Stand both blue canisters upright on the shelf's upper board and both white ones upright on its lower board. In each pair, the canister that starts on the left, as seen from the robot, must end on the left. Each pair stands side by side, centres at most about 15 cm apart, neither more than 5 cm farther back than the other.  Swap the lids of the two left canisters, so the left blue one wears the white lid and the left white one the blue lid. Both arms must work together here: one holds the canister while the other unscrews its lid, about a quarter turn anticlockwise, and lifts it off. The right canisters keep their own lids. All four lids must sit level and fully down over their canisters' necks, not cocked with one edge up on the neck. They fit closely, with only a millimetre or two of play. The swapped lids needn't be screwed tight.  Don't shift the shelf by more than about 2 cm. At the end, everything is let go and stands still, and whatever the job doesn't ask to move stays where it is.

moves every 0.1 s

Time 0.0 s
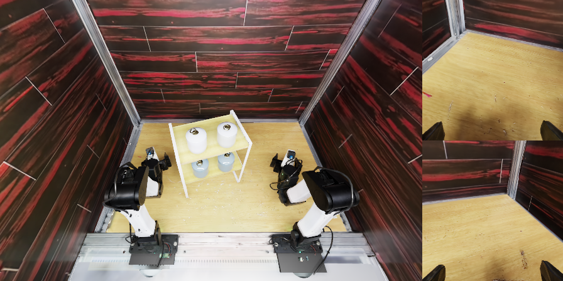C552 R599692375536515592593495465087 L427699382478530593596491526087

L497482495
L494463490501501501500
L490436484503502501500
L488423479503503502500
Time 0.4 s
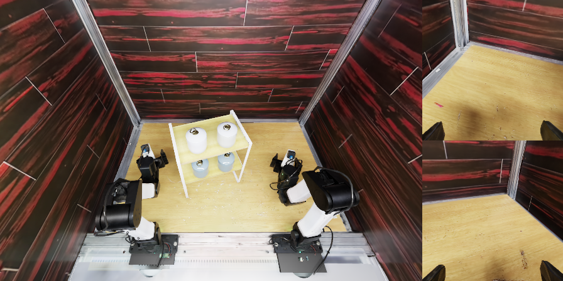C552 R599692375536515592593495465087 L424684378477525594596490526087

L489426477499505502500
L491432477495506501500
L494439476492507501500
L498443475490507500500
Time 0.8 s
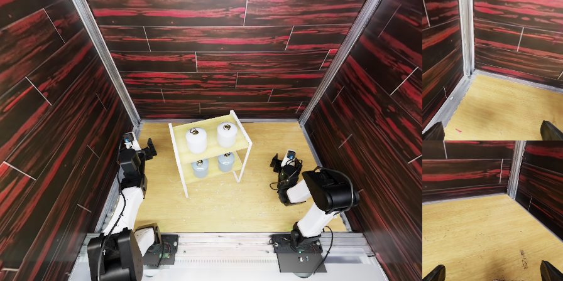C552 R599692375536515592593495465087 L419654372478517596597491524087

L509444472491507500500
L518443470492507500500
L532445467493507500500
L541447466494506500500
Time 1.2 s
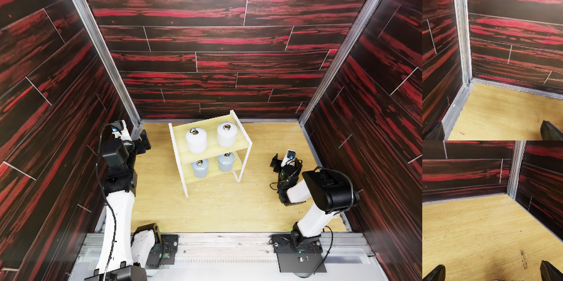C552 R599692375536515592593495465087 L424630364484517597598492517087

L553453466495506501500
L553458465496502501500
L550460464496499501500
L544458464497495501500
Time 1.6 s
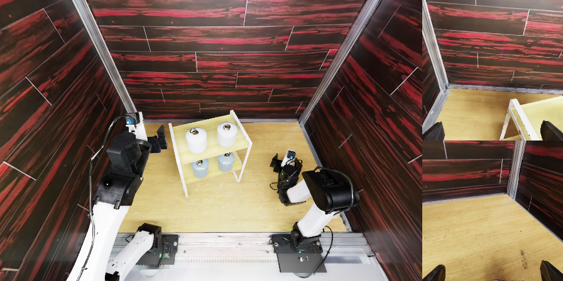C552 R599692375536515592593495465087 L449611353500516599600494501087

L538456464498492502500
L535459468498489502500
L536480469499488504500
L538496467501488506500
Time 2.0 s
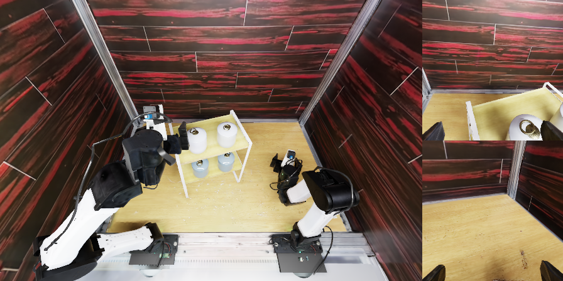C552 R599692375536515592593495465087 L472597342508516598600493493087

L529529469503489506500
L520546473506490505500
L512562480507491503500
L509557483508494498500
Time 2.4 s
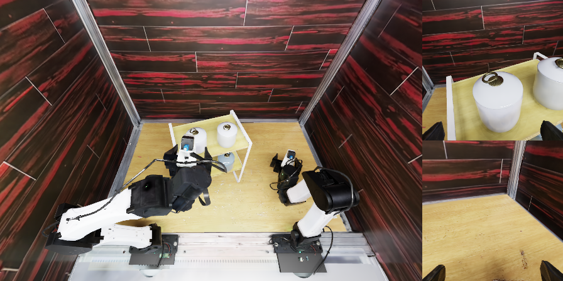C552 R599692375536515592593495465087 L485617333505516599599508494087

L506541487508496493500
L506529490507497491500
L501510494505496490500
L497498497504496491500
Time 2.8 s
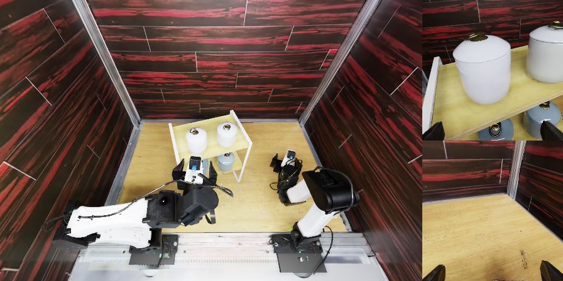C552 R599692375536515592593495465087 L488629330505511599600507494087

L495492499503496493500
L495494500502497496500
L495496499502498497500
L496496499501498498500
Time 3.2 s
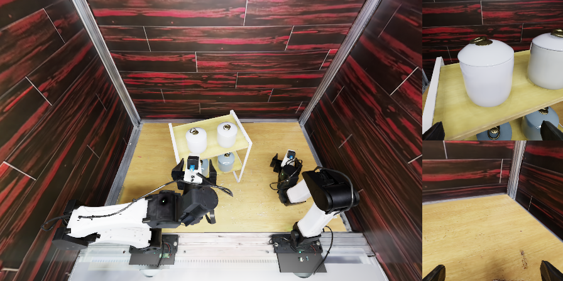C552 R599692375536515592593495465087 L488628330504510599600502496087

L496497499
L497498499
L498498500
L499498500
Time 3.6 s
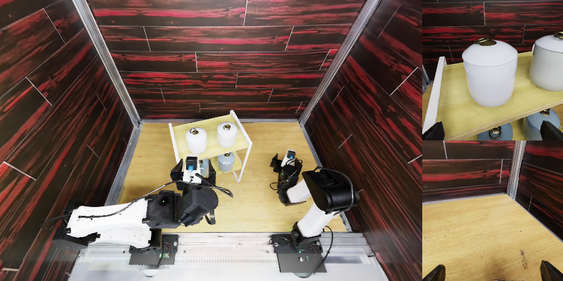C552 R599692375536515592593495465087 L487628330503509600600502497087

L499498500
hold
hold
hold
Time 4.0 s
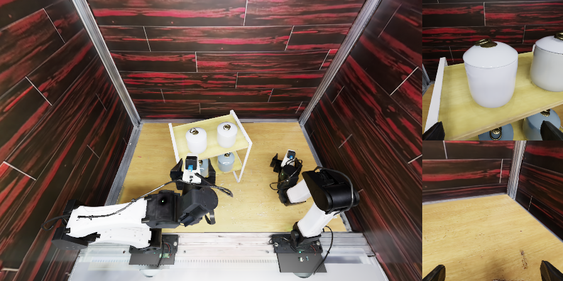C552 R599692375536515592593495465087 L487627330503509600600502497087

hold
L502498514500493500500
L504497527500485499500
L503497538500481499500
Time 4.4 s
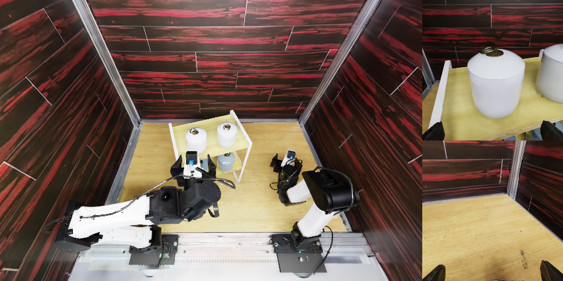C552 R599692375536515592593495465087 L487625334494509599600501506087

L504502540500482500500
L501506538500485501500
L496499536501486498500
L496496534501488497500
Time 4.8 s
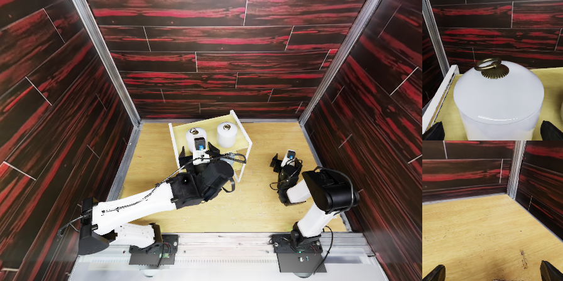C552 R599692375536515592593495465087 L487627347475509596597503525087

L497499532501489498500
L499502521500494499500
L501502512
R489494488497492499500 L503501506
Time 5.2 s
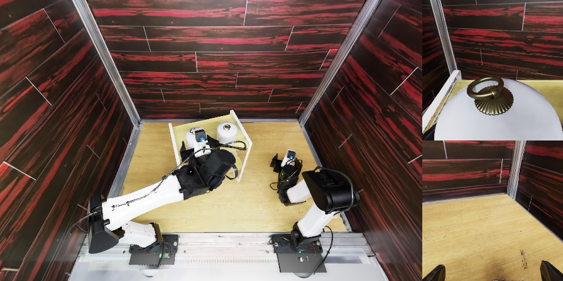C552 R599692375535516592594495465087 L486627352467508594595502533087

R477489476494484498500 L503501505
R462481458490473496500 L502502505499500500471
R449480450486466495500 L502502505499500500471
R442490444480461492500 L502503504499500500484
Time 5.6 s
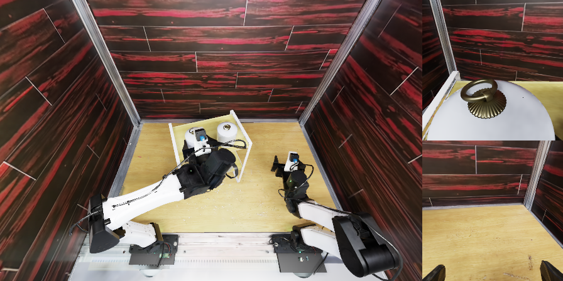C552 R589676363513511598599495487087 L486626353467508594595501533074

R440507440472459489500 L502502502499501500485
R440522438466458486500 L504495495499501500485
R439521435465456485500 L506488488
R440514430467456486500 L511483473500510500490
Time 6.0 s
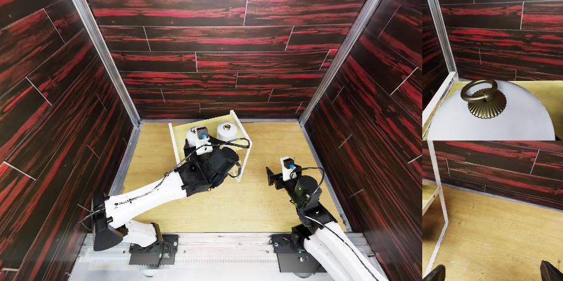C552 R571669347475527593595487530087 L488625353469510595595503531074

R443511429470457487500 L512479458501519499490
R445506428472458487500 L513479444502529499490
R449499428476459488500 L513475438502534498490
R454494432478462489500 L522489438502532497490
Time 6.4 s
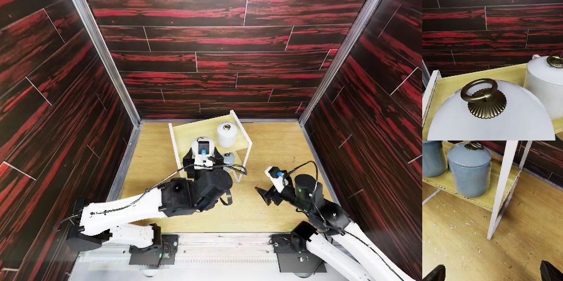C552 R551665326442550564570490571087 L494620335501510599600502498074

R459492437480465490500 L533507441502529498490
R469494449484472492500 L541534451501524500490
R476494459487478494500 L543549459501521501490
R488498474492488497500 L538554476501521497490
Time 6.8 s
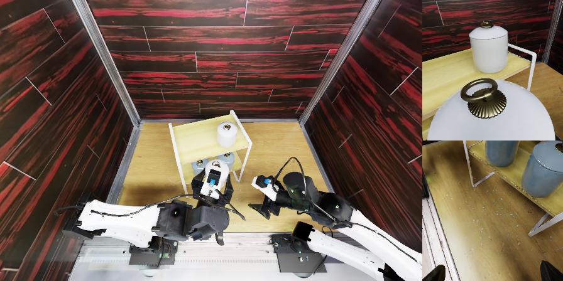C552 R540662312431563536544497590087 L507633319529512595595508470074

R495498484495494499500 L536555488500523493490
R500498492497498500500 L533554499499525491490
R501496495 L532547505499527487490
R500495496 L536541502499529484490
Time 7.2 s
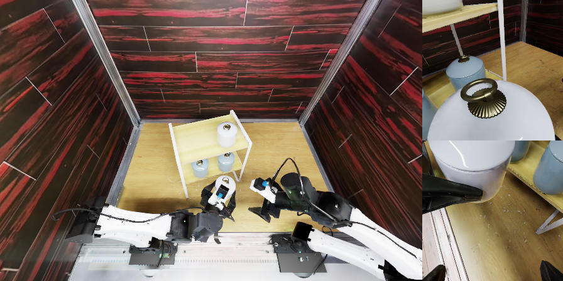C552 R540663310432566532542498591087 L515660319548518586585512450074

R499494497 L542541495500531484490
R499494498 L547537486500531484490
R499496498 L546530480500530483490
R499498499 L539510480501525480490
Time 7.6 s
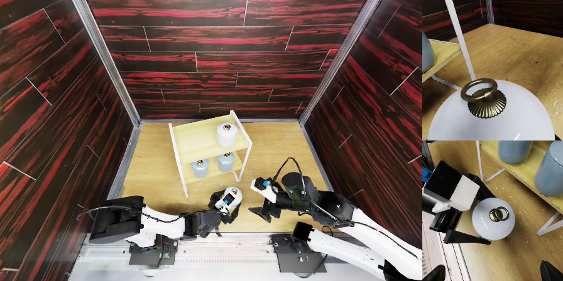C552 R539662309431565532541500591087 L525686318568525569569512428074

L532495483502520479490
L522476488503513478490
L513467493503508480490
L507465496503504482490
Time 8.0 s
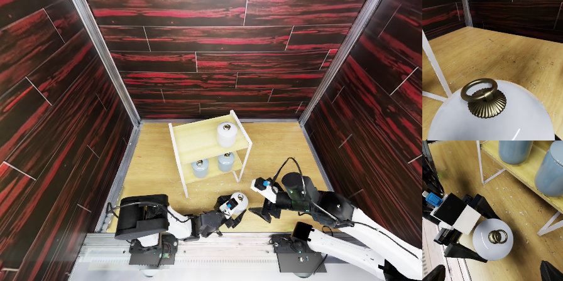C552 R539662309431565531541500591087 L531689314578520559559506420074

L503470498502502486490
L501475498502501488490
L500478499502501490490
L499480499502500491490
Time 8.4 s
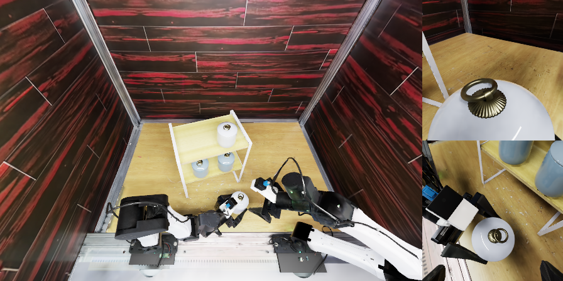C552 R539662309431565531541500591087 L532687314579516559559504419074

L500482499502500492490
L500485500501500493490
L500489500501500495490
L500495500
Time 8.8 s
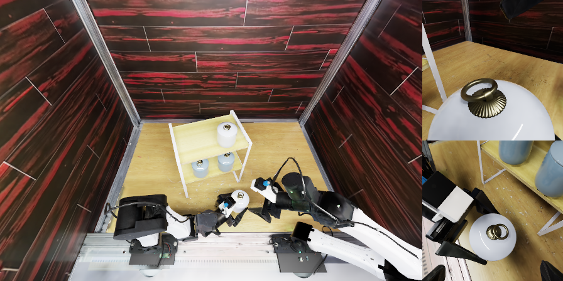C552 R539662309431565531541500591087 L532683314580510559559501419074

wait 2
L500503500
L500503500
L500503500
L500503500
L500503500
L500502500
L500503500
L500502500
R491511504 L500502500
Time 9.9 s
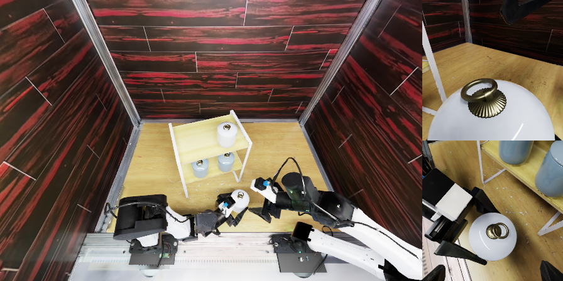C552 R539662309430565531541500591087 L532682314580509559559500419074

R481522508 L500502500
R475529511 L500502500
R474531513
R476523514502502502500
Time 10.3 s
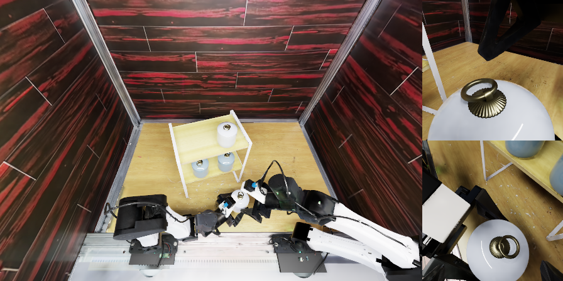C552 R532670311432567528539500592087 L532682314580510559559501419074

R478516514503502503500
R486510511503502503500
R492505508502502503500
R497503504502502502500
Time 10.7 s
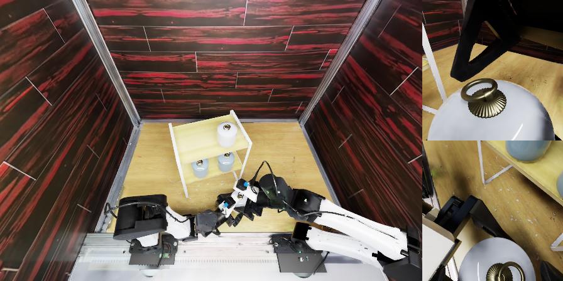C552 R527673314431566529539500592087 L532683314580510559559501419074

R500503502
R501505501
R502506501
R502505501
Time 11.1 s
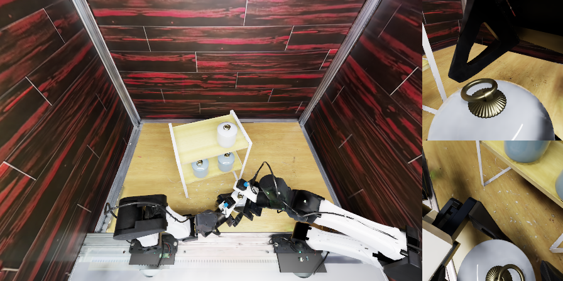C552 R527674314431566531540500592087 L532683314580510559559501419074

R502502501
hold
hold
hold
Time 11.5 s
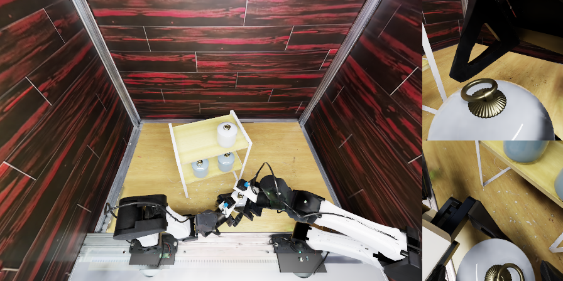C552 R527674314431565531540499591087 L532683314580510559559501419074

hold
hold
R500501500499500500471
R500501500499500500471
R499501499499499500485
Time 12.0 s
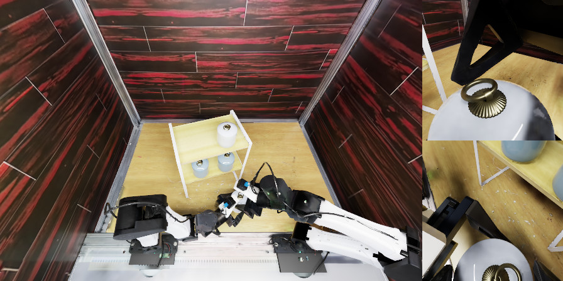C552 R528674314431565532541499591073 L532683314580510559559501419074

R499500498499499500485
R499500498499492500485 L500500499500506500490
R499501497499486500490 L501500499500511500490
R498500496499477500490 L500500498500517500490
R498499492500471500490 L500499494500523500490
